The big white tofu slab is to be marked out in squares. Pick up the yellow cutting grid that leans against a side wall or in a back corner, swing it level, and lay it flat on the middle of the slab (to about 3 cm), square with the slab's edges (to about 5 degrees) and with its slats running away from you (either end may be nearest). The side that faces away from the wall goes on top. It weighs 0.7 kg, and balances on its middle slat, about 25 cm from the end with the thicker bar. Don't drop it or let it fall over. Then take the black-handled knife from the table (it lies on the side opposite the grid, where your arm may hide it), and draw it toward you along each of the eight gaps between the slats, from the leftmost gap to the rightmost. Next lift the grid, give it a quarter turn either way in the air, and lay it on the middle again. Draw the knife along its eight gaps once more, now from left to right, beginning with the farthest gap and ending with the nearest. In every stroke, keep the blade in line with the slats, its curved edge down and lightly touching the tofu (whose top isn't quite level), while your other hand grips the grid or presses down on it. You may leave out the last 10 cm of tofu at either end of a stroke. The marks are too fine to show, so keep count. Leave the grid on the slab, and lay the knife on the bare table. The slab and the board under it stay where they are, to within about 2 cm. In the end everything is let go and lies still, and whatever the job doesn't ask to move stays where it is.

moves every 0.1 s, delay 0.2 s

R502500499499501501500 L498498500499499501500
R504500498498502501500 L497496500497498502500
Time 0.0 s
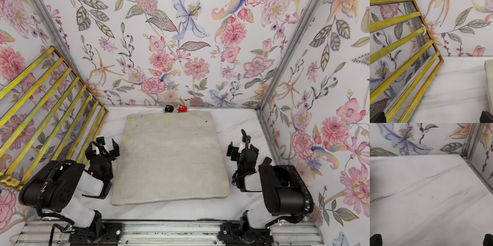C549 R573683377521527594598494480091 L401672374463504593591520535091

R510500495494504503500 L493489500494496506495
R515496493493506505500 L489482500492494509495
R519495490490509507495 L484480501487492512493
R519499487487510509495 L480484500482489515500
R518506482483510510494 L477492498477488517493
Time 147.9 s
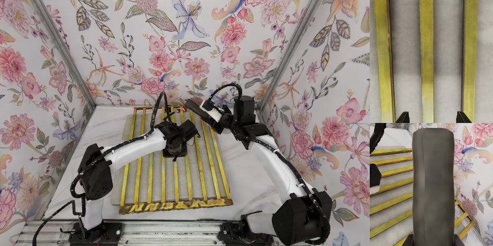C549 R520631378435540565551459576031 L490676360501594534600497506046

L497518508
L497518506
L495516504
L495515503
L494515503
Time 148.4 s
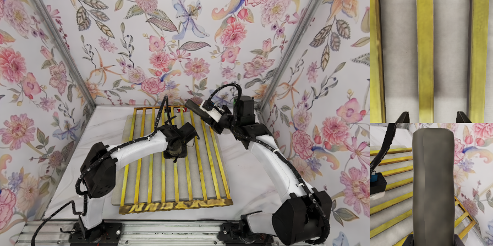C549 R520632379435540565551460576031 L491683363502594535600496506046

L494517503
L494518502
L494515501
L494512500
L494509499
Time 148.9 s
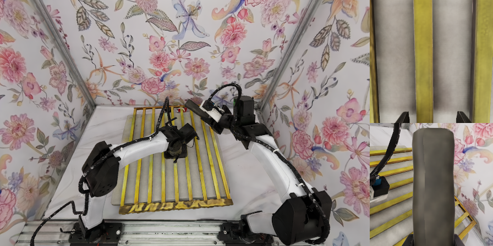C549 R520632378435540565551460576031 L491685364502594535600496506046

L494508499
L493508498498500502500
L493508498498500502500
L494507498
L496504499
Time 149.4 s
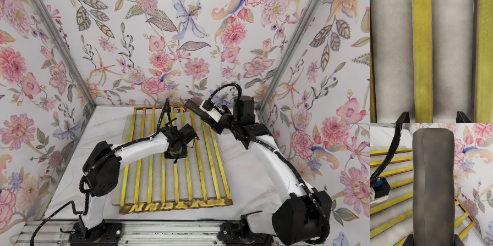C549 R520632378435540565551460576031 L491687364502594535600496506046

L499502500
hold
hold
hold
L500500500499500500460
L500500500499500500460
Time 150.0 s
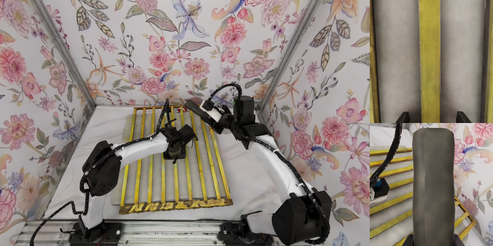C549 R520632378435540565551460576031 L489688364501594534600497506046

L500500500500500500474
L502499500500500499484
L502499500500500499484
L502499500500500499484
L502499500
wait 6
L501495500
L501490500
L503479502
L504469503
L509461509
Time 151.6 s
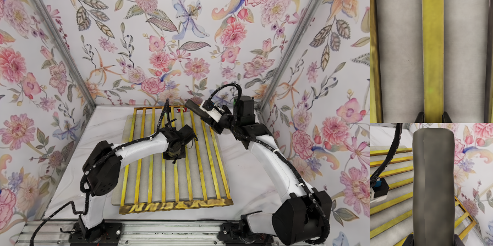C549 R520632378435540565551460576031 L489688364500594533600498506016

L513456513
L512457516503500499490
L508461516505500499490
L500468510505499500490
L494474506505499501490
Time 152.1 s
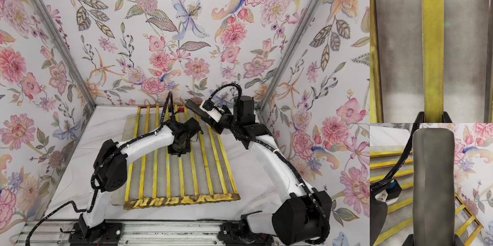C549 R520632378435540565551460576031 L495682367501596529600497506016

L493477504505499501490
L495476506506500500490
L497475508507500499490
L499475509507500498490
L499476509507500498490
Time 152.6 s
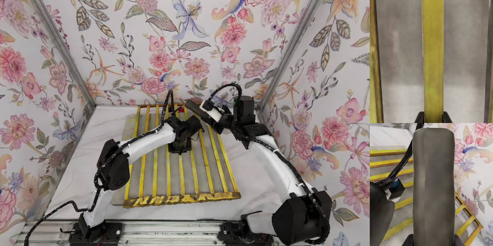C549 R520632378435540565551460576031 L495681367499596527600499506016

L498479507507499499490
L497483505505499499490
L497486503504500499490
L499487501503500499490
L500488501503500498490
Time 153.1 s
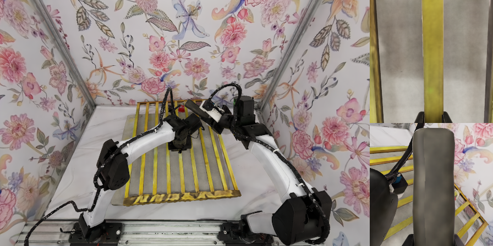C549 R520632378435540565551460576031 L495678369499595530600499506016

L501491500
L501496500
hold
L502504500
L502504500
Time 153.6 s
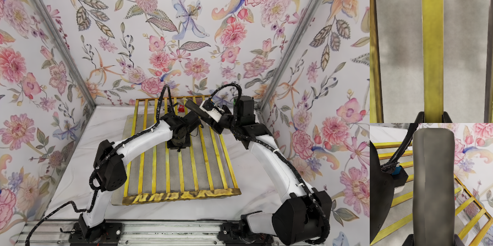C549 R520632378435540565551460576031 L494674369501594533600497506017

L502504500
L502504498499502500490
L503503496499505500490
L503501490499511501490
L504499485498517501490
L505497478497522501490
L506494474497526500490
L510494472497529500490
